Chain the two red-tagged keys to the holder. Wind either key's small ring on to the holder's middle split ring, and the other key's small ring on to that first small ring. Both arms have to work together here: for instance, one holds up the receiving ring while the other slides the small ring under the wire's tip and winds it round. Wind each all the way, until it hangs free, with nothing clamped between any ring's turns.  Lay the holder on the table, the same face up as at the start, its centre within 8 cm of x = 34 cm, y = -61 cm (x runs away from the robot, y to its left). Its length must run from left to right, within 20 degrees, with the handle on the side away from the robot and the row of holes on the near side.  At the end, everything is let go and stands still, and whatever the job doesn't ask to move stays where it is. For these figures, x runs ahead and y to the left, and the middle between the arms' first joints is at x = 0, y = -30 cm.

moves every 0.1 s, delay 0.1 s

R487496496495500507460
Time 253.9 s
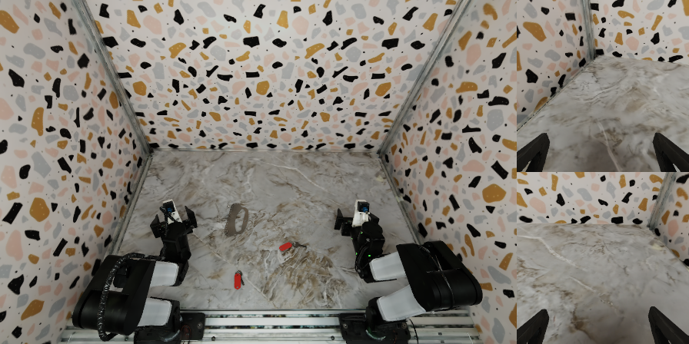C550 R590698370511526596599494490095 L425693365461522590592506538095

R474492492490499513460
R465486489487500519460
R465487489484503521481
R468502486477506521490
R470513482473508519500
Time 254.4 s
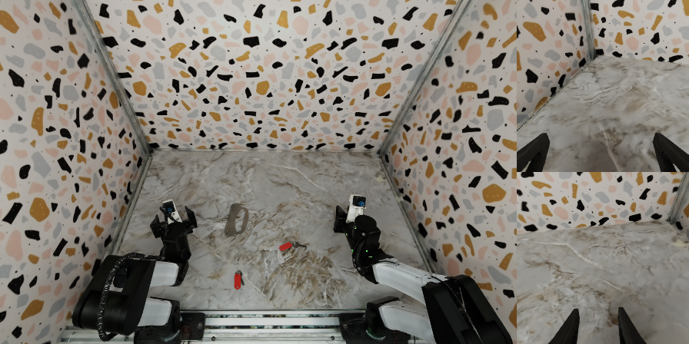C550 R577690368500533594599510496037 L425693365461522590592506538095

R471513480472510518500
R472508479473511518500
R472503480475513517500
R472504480475515516500
R472508480474516514500
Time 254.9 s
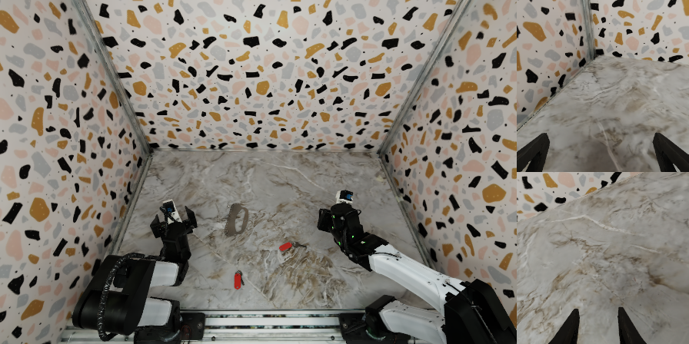C550 R560690363493559581594531486037 L425693365461522590592506538095

R473510479474518512500
R474509479474519510500
R474508480475520508500
R477509480476522506500
R477510479476522504500
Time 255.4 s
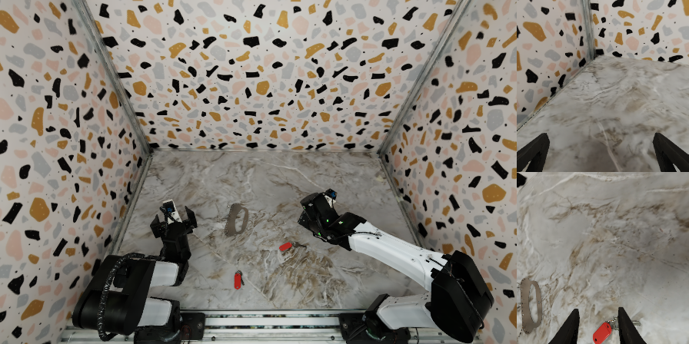C550 R544692359493579561584537462037 L425693365461522590592506538095

R479512478476523502500
R480513478476523500500
R484515479477525497500
R488516478478525495500
R497512480483519494500
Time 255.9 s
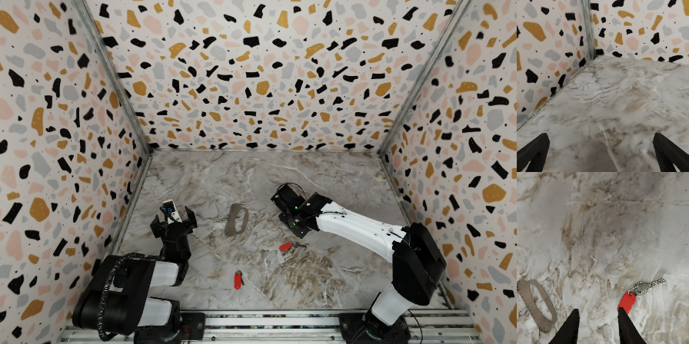C550 R530696355502593538568526432037 L425693365461522590592506538095

R502512481485518492500
R505510482487518491500
R502510485488517490500
R504511485489515489500
R508510485490514489500
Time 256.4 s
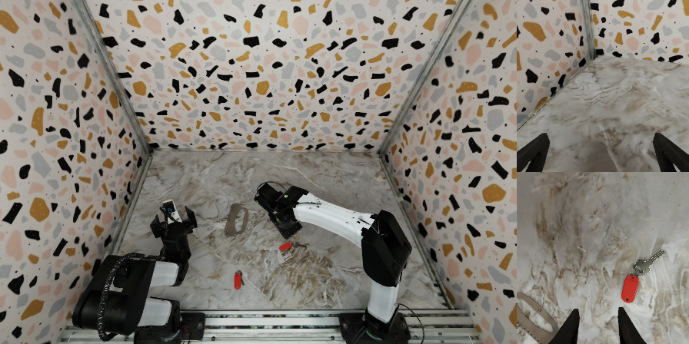C550 R526700353511596525556515418037 L425693365461522590592506538095

R510509486491513489500
R511508487492512488500
R510506487492510489500
R511505487493509489500
R513504488494507490500
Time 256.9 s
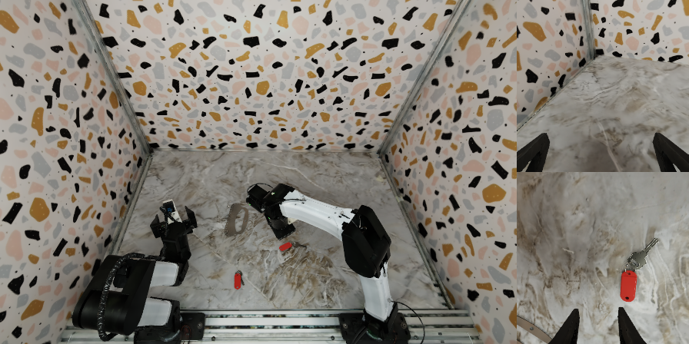C550 R524704352520596517545506411037 L425693365461522590592506538095

R513502488495505491500
R513500489495503492500
R512499490496502492500
R511499491496502493500
R511499490496501493500
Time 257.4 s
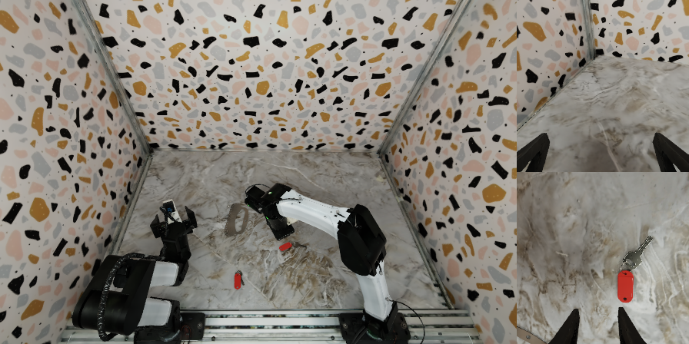C550 R525705352523596514541504409037 L425693365461522590592506538095

R511499491496501493500
R509499493497500494500
R507499496499500496500
R505499498
R503499500
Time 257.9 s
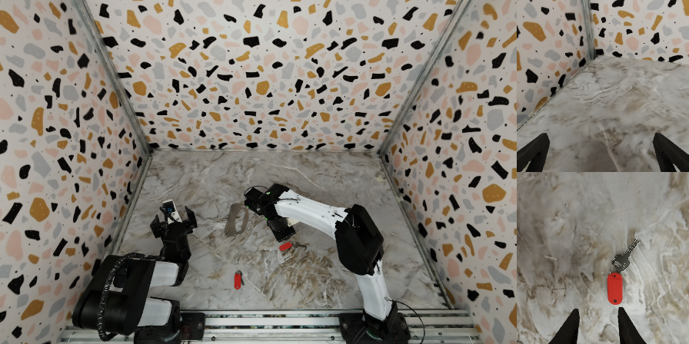C550 R527705349528595511540498408037 L425693365461522590592506538095

R502500501
R502500501
hold
hold
hold
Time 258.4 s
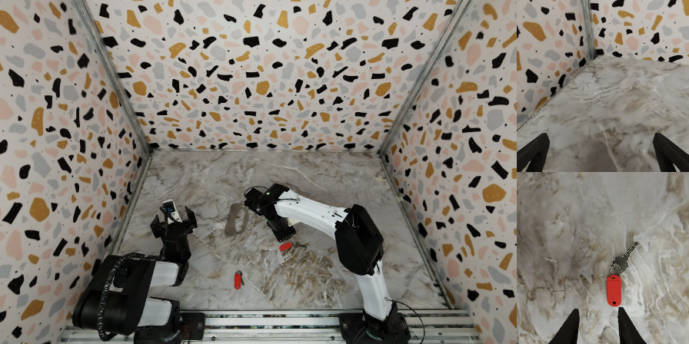C550 R527705349529595511540498408037 L425693365461522590592506538095

R502509496
R503516493
R503518492
R498509497502499503500
R495505500503499505500
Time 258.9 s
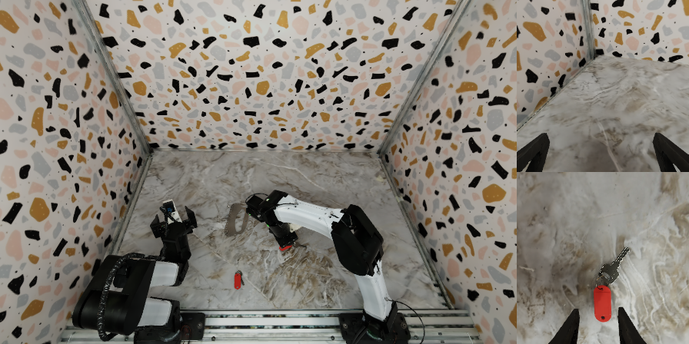C550 R530711346533594508541494409037 L425693365461522590592506538095

R494502501503500505500
R496502500503500505500
R495501500503500505500
R496501499503500505500
R495500500503500505500
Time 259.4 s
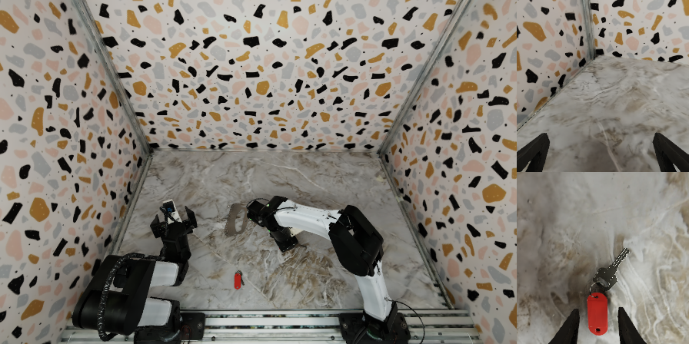C550 R531716344533594509541494409037 L425693365461522590592506538095

R495499500503500505500
R494496501503500505500
R494494502503500505500
R494492502503500504500
R495492502502500504500
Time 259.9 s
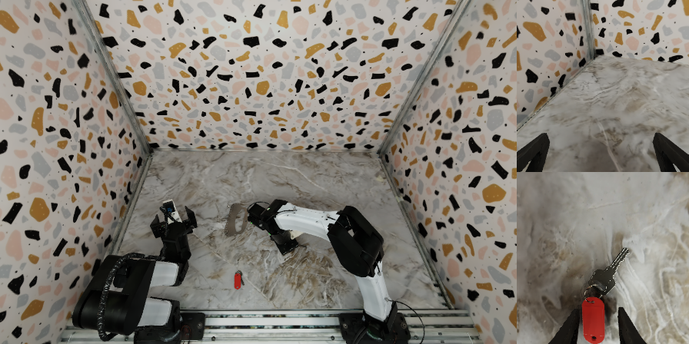C550 R531718344532594509542495409037 L425693365461522590592506538095

R495492502502500504500
R496492502502500504500
R496493502502500503500
R498496501
hold
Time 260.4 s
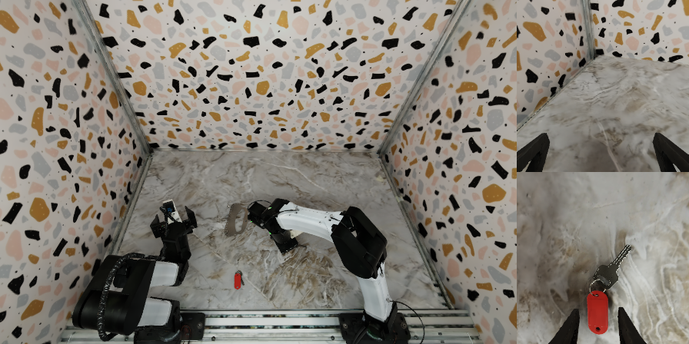C550 R530716344530595512542498409037 L425693365461522590592506538095

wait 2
R500504500
R500507500
R500507500
R501509500
R501511501
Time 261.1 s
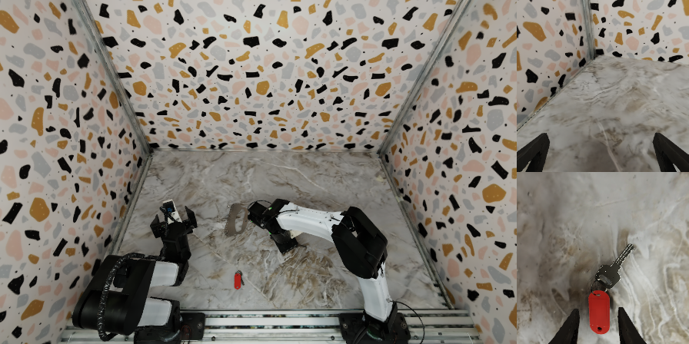C550 R530716345529595512542499409037 L425693365461522590592506538095

R501510500
R501508501499500500494
R501507500499500499494
R502507500498500499488
R502506500498500499488
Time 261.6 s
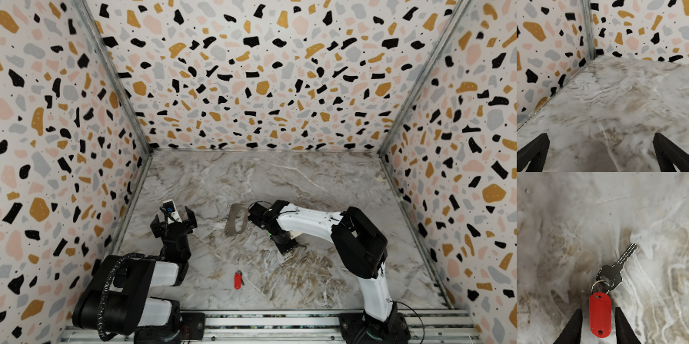C550 R530717345528595513542500409029 L425693365461522590592506538095

R502506500498500499488
R501506499498500499491
R501506499498500499495
R501505498
R500505498
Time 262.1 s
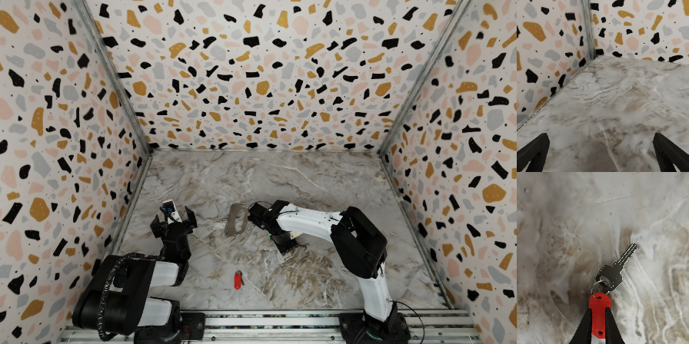C550 R530718345528595513542500409013 L425693365461522590592506538095

R500502499
hold
hold
hold
hold
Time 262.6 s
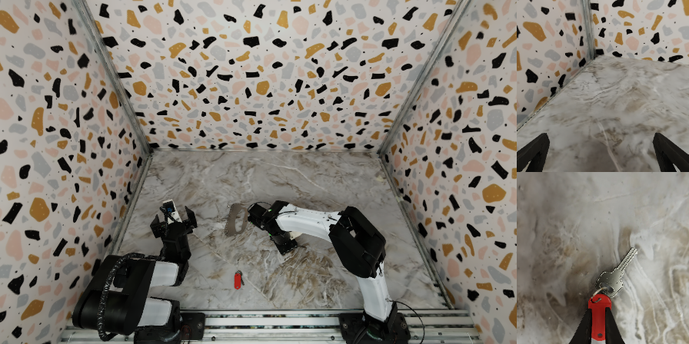C550 R530719344529595512542499409013 L425693365461522590592506538095

hold
R500500500500500500522
R500499500500500500522
R500499500500500500512
R500498501
R500500501
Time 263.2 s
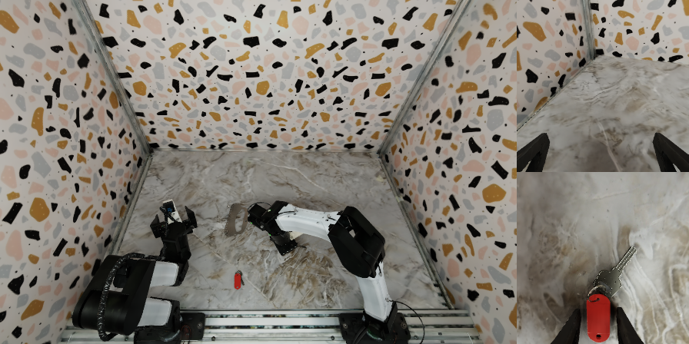C550 R530719344529595511542498409034 L425693365461522590592506538095

R500502501
R500502501
R500502501
R500502501501500500494
R501501501501500500494
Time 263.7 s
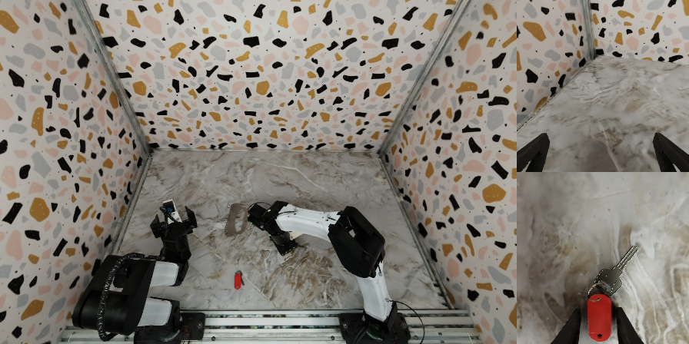C550 R529719344528595511542498409033 L425693365461522590592506538095

R501501500500500499488
R501501500500500499488
R502500500500500499488
R502500499500500499492
R502500499500500499494
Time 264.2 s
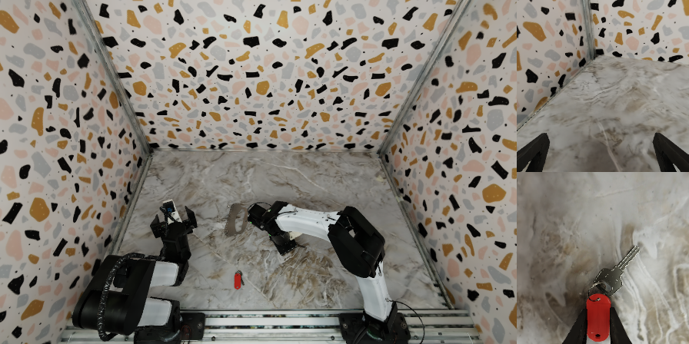C550 R529719345528595512542499409021 L425693365461522590592506538095

R502500499500500499494
R502500499500500499504
R502500499
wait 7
R501497500
R501494500
R501488500
R499481501
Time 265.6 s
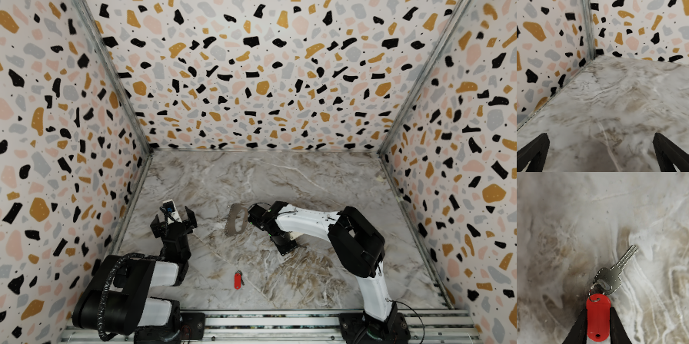C550 R530719344530595511542497409021 L425693365461522590592506538095

R495467503498494503500
R491453506496487506500
R488453507496487508500
R489457506494484510500
R491464503492481511500
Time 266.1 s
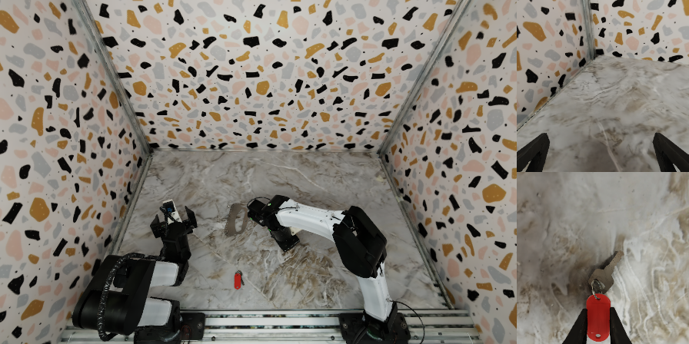C550 R531712344531595509550491414021 L425693365461522590592506538095

R489468502490478512500
R487468503490475514500
R484467504491474516500
R483467504492473517500
R483467504493473517500
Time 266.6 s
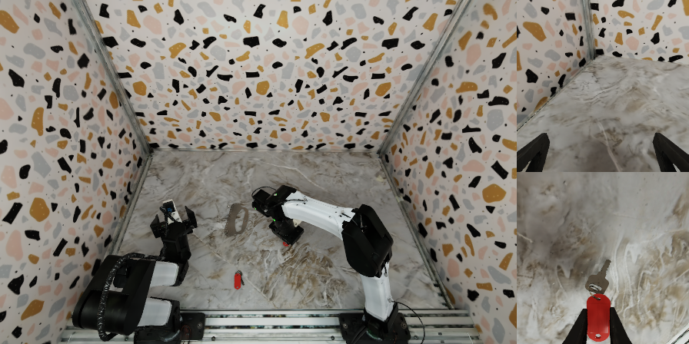C550 R531706344523597500573483434021 L425693365461522590592506538095

R482468505494473518500
R482468505495472518500
R481468505496472519500
R480468505497472520500
R480468506498472521500
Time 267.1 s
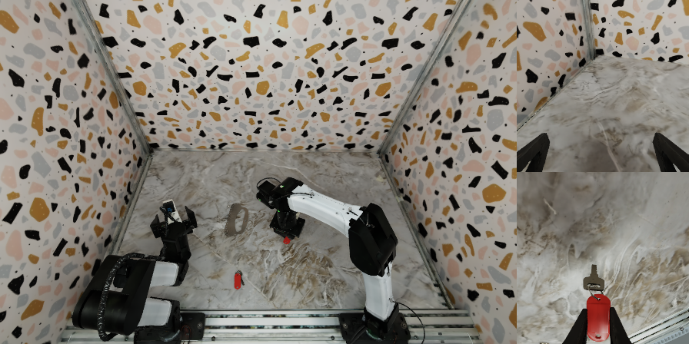C550 R529702345512599494592486462021 L425693365461522590592506538095

R480468506499472522500
R479468507500472522500
R479468508501472522500
R478468508502472523500
R478469508503473523500
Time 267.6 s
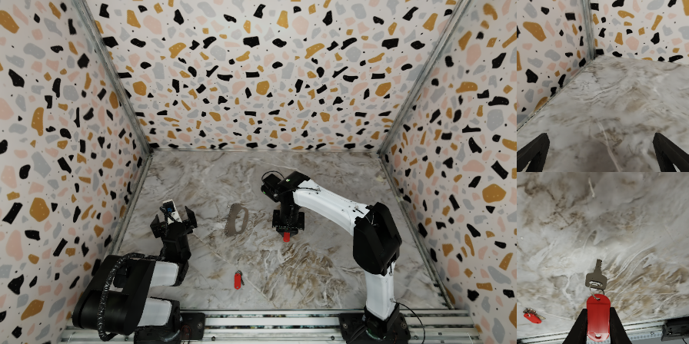C550 R526699345501599488600498493021 L425693365461522590592506538095

R479469508504473523500
R478468509505473524500
R477467510506473525500
R476468510508475524500 L515495502500506499460
R476468510508477524500 L529490504500512499460
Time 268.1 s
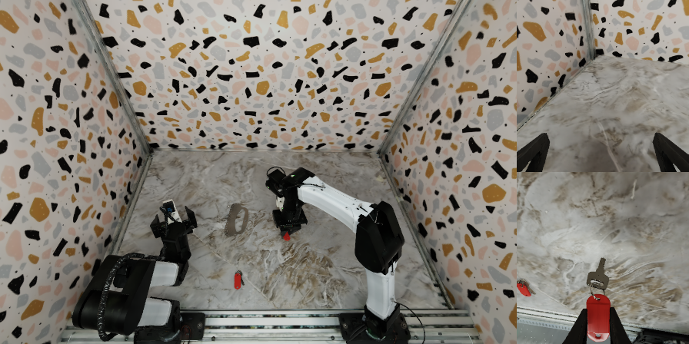C550 R525697345493598483597511520021 L425693365462522590592506538086

R477469510509480523500 L538487506500515498460
R478470511509481523500 L542486506501518498460
R478470512510480523500 L545487506500520497466
R479472510509482522500 L539489504499518498486
R479473509509481523500 L542488503500520497500
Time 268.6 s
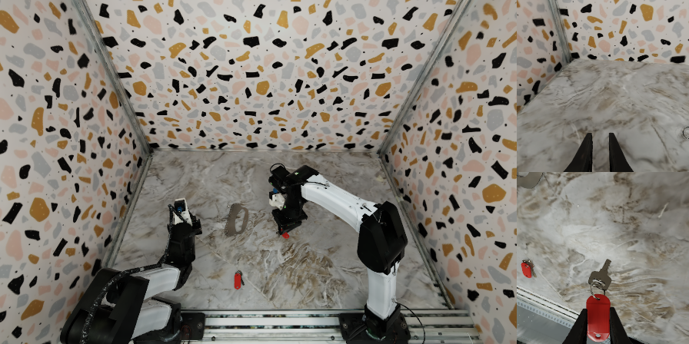C550 R523695346484597482588522542021 L439690365480522596598504519015

R479473509510480523500 L545488501500521497500
R480473508509483522500 L539491501500518498500
R480474508510481522500 L541489498501520498500
R480474508511480523500 L543488497502522497500
R481475508510483521500 L535487497502519497500
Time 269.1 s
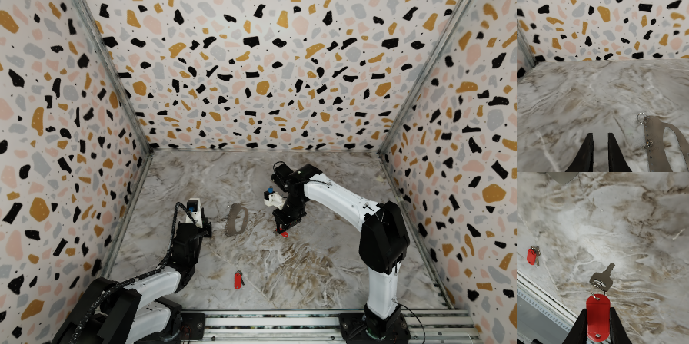C550 R521695347476595481574531560021 L453688364503524597600501497014

R481474508511482523500 L538488495503521498500
R480473508512480524500 L541489492503523498500
R480473508513477526500 L548490489504527498500
R479473509515476527500 L549490486505529497500
R479473508516475528500 L548490484505530497500
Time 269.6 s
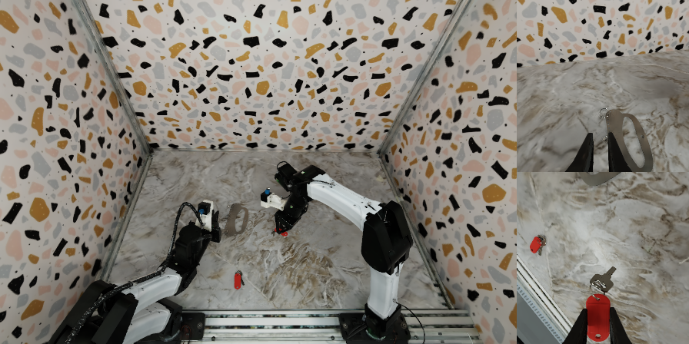C550 R520695347468593480555536575021 L467688361529523593596498471014

R479472508517475528500 L546492482506531497500
R479471509518475528500 L545494481506532497500
R479471509519475529500 L544495479507532496500
R479472509519475529500 L542494479507532496500
R480472508520475529500 L540491479508532495500
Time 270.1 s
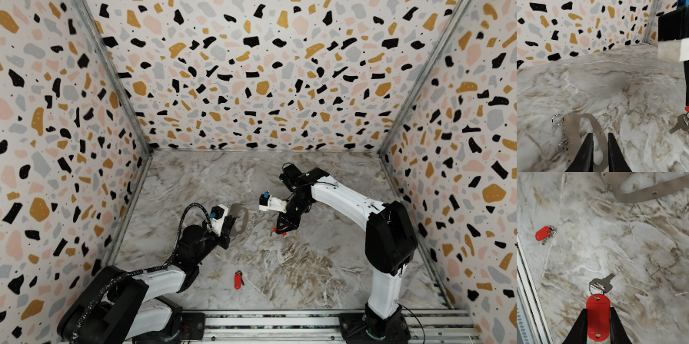C550 R519695347457588479526534590021 L482690356560522577580494440014

R480471509521476529500 L537488480510532495500
R481471508521477528500 L535486483510531495500
R481469509518483525500 L526482489511524495500
R481469509517484524500 L523478493512522494500
R483470508516486523500 L520480494511521494500
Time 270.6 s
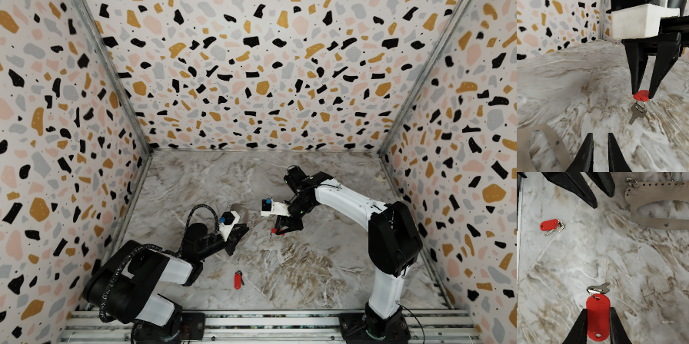C550 R517696348448583479498523597021 L494693349582519554556491418014

R484470507515486522500 L519484495510520495500
R485470507513489520500 L515485496509516496500
R485469508512491519500 L513486496509515497500
R485470507511492518500 L511488497508515497500
R486471506511493517500 L512490499508515497500
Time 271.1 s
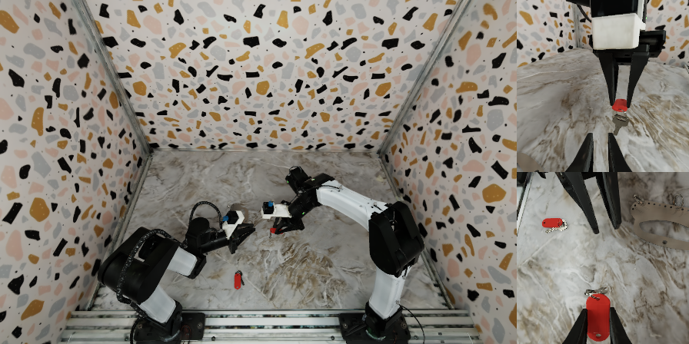C550 R517697348443580479484514598021 L499691348591513538539493408014

R486470506511493517500 L512492499507515497500
R487470506510494517500 L510492498507513497500
R487469507508495516500 L506491498506510498500
R487469507507497515500 L503492498506506498500
R487469507507498514500 L501492499505504499500
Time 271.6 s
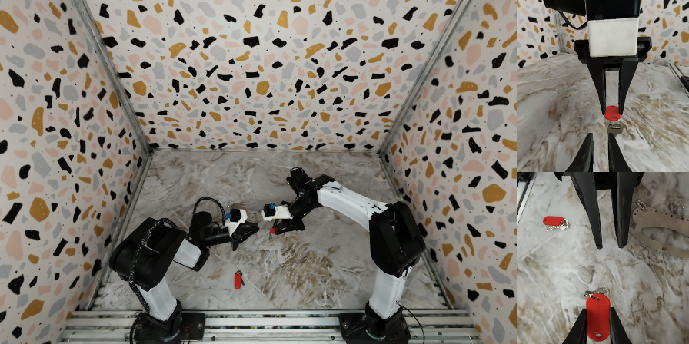C550 R516697348441578479478510597021 L503690348596511526527495404014

R487470506506498514500 L501493500504503499500
R487470506506498513500 L501494500504503499500
R489473505505498512500 L501495501503502499500
R491480504503499509500 L500496500
R493488503502499506500 L500498500
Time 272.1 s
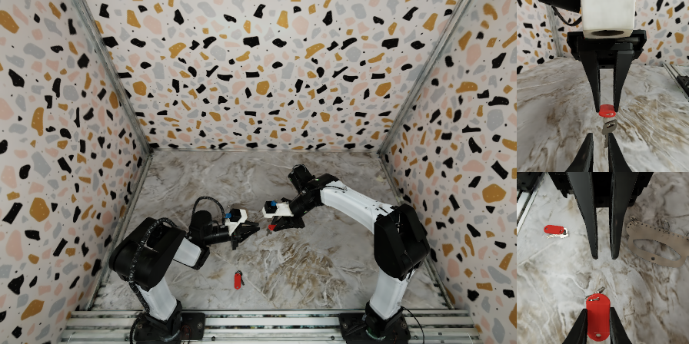C550 R515692349436574482477503597021 L503689348597509524524497403014

R495493502501499503500
R497496502
R499498501
hold
R501503499
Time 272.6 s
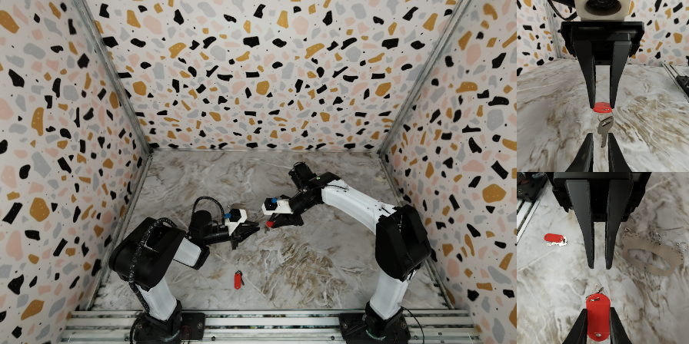C550 R513689350432571483476501597021 L503688348597508523523498403014

R501503499
R501503499
R501503499
R501502499
R501502499
R501502499
R501502500
R501502500
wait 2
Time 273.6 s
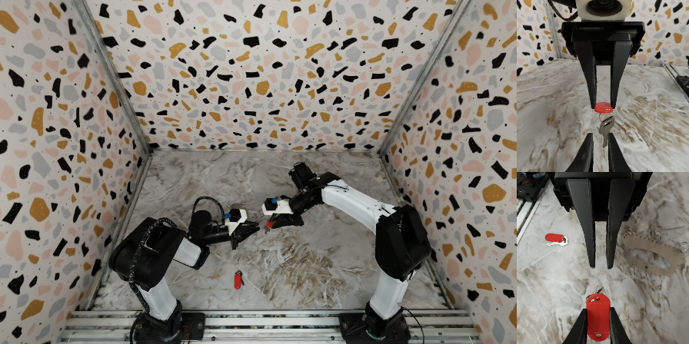C550 R513689349432572482476501597021 L503688348597508523523498403014

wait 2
R500502501492509498500
R500502501484518495500
R500501501470532492500
R500502501459543489500
R500501501451551487500
R500502501446556486500
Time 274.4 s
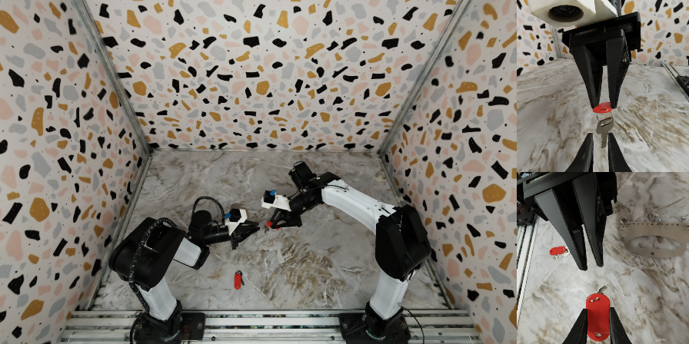C550 R513689350433572482504528596021 L503688348597508524524498403014

R500501501443559485500
R500501501441561485500
R500501501441562484500
R500501501441562484500
R500501501441562484500 L503503501
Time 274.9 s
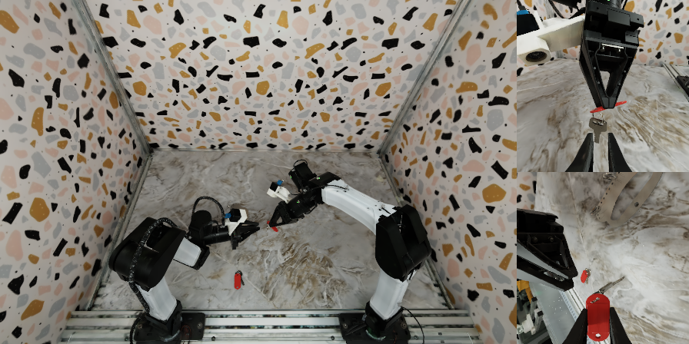C550 R513689350433572482567570525021 L503688348597508524524498403014

R500501501441562485500 L506505502
R499501501442561485500 L509507503
R499501501442561485500 L510508503
R500501502449554486500 L510506503
R499501501455547488500 L509505503
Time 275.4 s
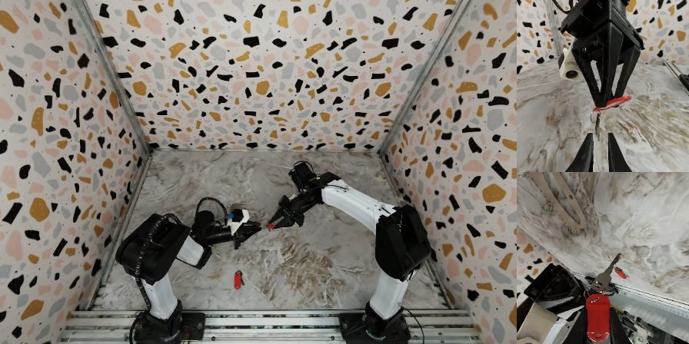C550 R514689349433572481566546440021 L505691349597509524524498403014

R499501501464538491500 L508503503
R499501502471531492500 L508503502
R499501502475527493500 L508504502
R499501501479523495500 L507504502
R499501502486516496500 L505503502
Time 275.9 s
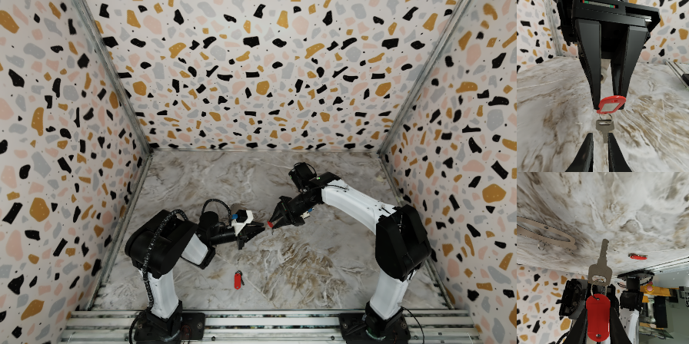C550 R514689349433571481535508407021 L508693350597509524524498403014

R499501502492510498500 L503501501
R499501502496505499500 L502500500
R499501502498503500500 L502500499
L502501499
R499501501 L502501499
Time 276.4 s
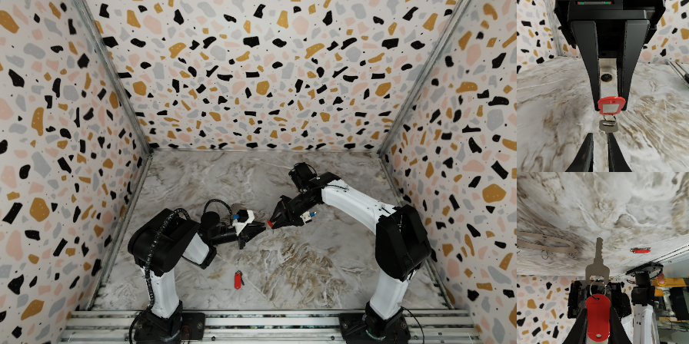C550 R514689349433571481525499403021 L508693350597508525525499403014

hold
hold
hold
hold
R501502499
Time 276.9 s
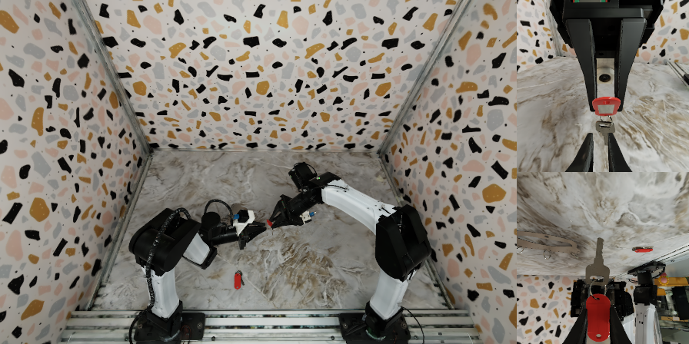C550 R513689350432571482524499403021 L509693350597508524524498403014

R501502499
R501502499
R501502499
hold
hold
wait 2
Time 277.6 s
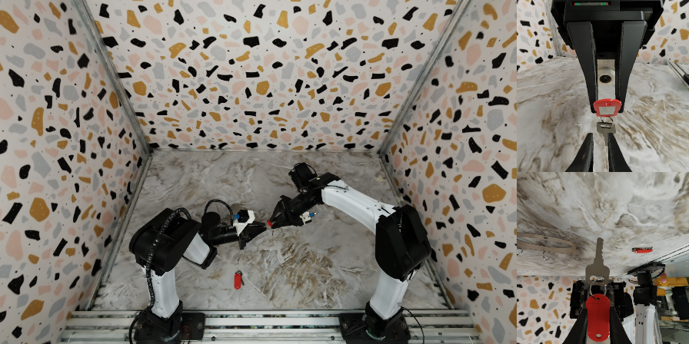C550 R513690350432571482524498403021 L509693350597508524524498403014

L503501499500493500500
L505501498500485500500
L506502496500479500500
L502503498500475500500
L499498504501472499500
L497495507502471499500
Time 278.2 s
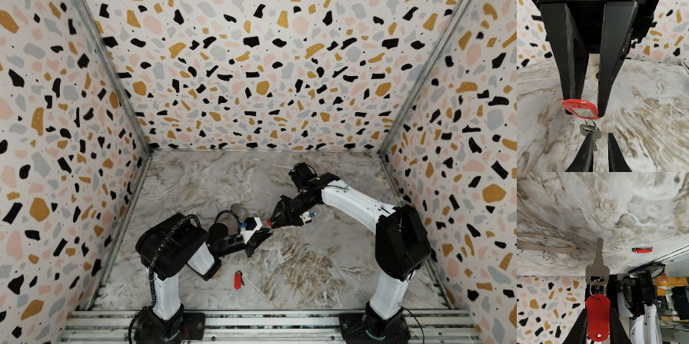C550 R513690350432571482524498403021 L514696346591511540540498409014

L493494509502476499500
L491493512502482498500
L491492513502488498500
L494493511502492498500
L498494507502496498500
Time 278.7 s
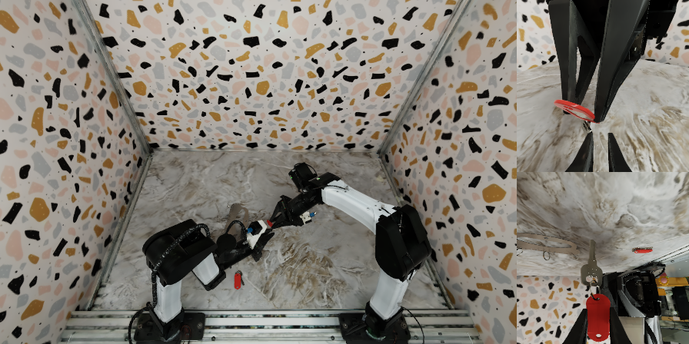C550 R513690350432571482524498403021 L514696347583511555556499417014

L500494505502497498500
L500494504
L499495503
L499495502
L499495501
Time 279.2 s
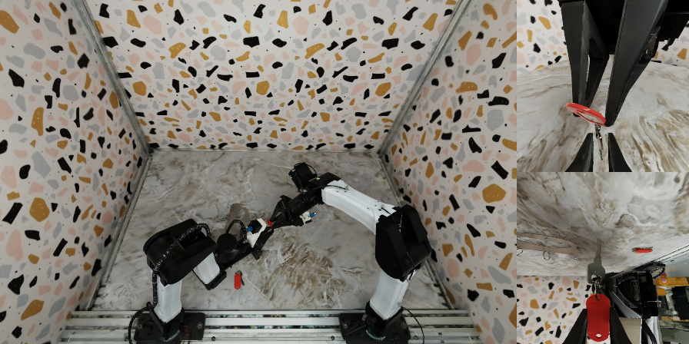C550 R513690350432571482524498403021 L514696349581511558558499419014

L499495501
L499495501
L499497501
L500497500
L500498500
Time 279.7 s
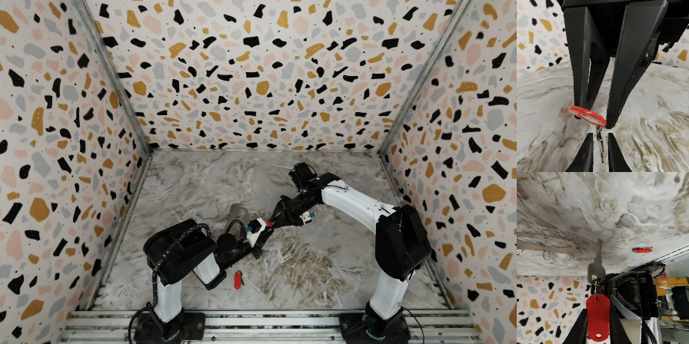C550 R513690350432571482524498403021 L514695349581510559559499419014

L500498500
L500498500
L500498500
L500498500
L500498500
L500498500
L500498500
L500498500
L500498500
L500498500
L500498500
L500498500
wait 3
L497498498
L495498496
L493497494
L491497492
L493494495499506504500
L496492498497512508500
L497496499494516513500
L501512497489520519500
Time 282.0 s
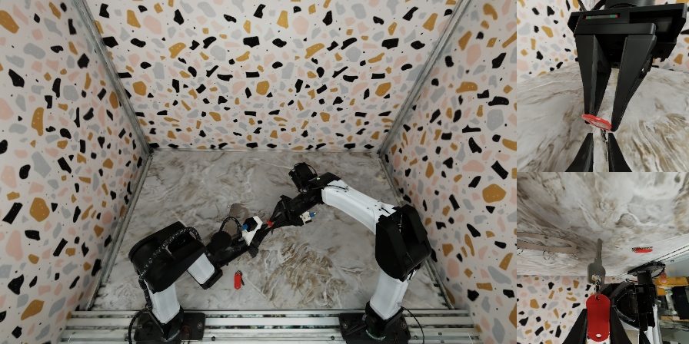C550 R513689350432571482524499403021 L511690349582508556556501417014

L505519493487523522500
R499500498 L505521491486524522500
R499500498 L503520489486524522500
R498500497 L501519488485524522500
R497500496 L502517486488519517500
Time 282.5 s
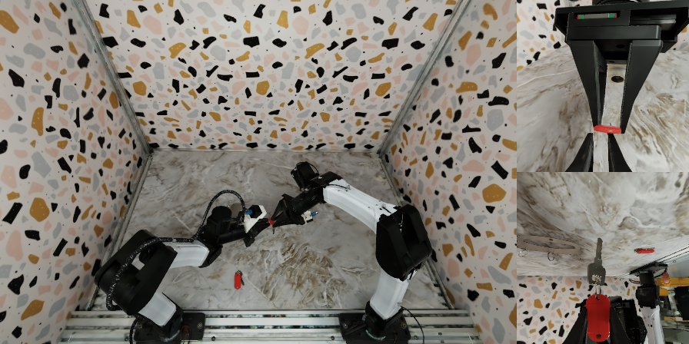C550 R515690351432571483523499403021 L512689352588529537538504407014

R497500497 L503516484490514511500
R497499497 L504515483493509507500
R498499498 L504513486493506505500
L506511489494505504500
R500499502 L507510491495505503500
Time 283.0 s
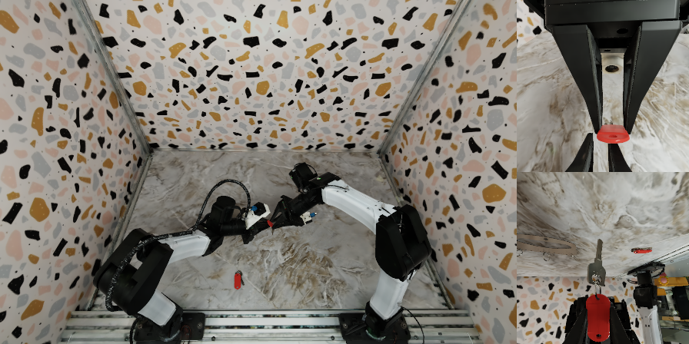C550 R514690350433571482524498403021 L512692352588539527529502404014

R500499503 L506509492495504503500
R500499503 L505508493496504503500
R500499503 L504506494496504502500
R500499503 L503506494496504502500
R500499503 L503506494496504502500
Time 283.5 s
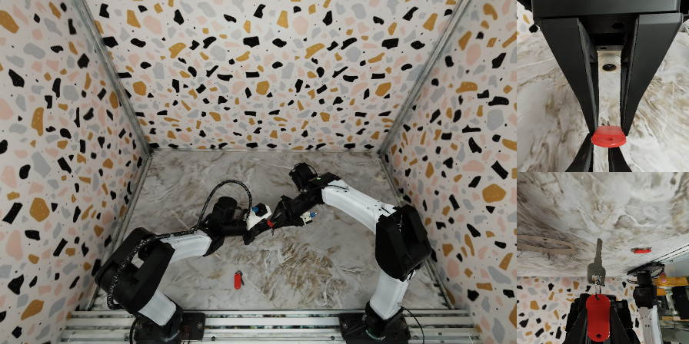C550 R514690349433571482524498403021 L513693351588540526528501404014

R500499502 L503506493496504502500
L502505493497503502500
L501504494497503501500
L500503495
L499502497
